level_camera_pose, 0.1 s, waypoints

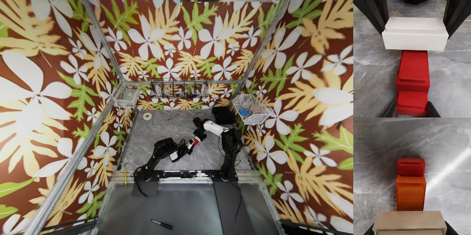R 195 855 446, 0 100 0, 63 0 -77, 63. L 137 905 400, 70 35 62, 66 0 -75, 31. Camera 922, -1 77 64, 100 2 0
R549714361500600500563500423063 L534726350570535562566500425031

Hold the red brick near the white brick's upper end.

R549715361500600500563500423022 L534726350571535561565500424000
